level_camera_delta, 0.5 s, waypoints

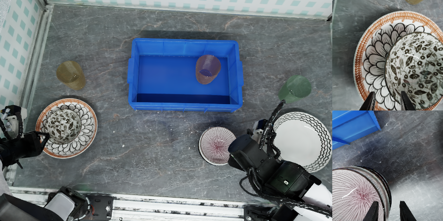R 229 742 105, -2 89 46, 92 19 -33, 27. L -375 767 146, 21 86 47, 96 -28 8, 29. Camera 846, 1 96 29, 100 -1 0

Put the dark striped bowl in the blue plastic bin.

R495499499499497501501 L492487510507500503501
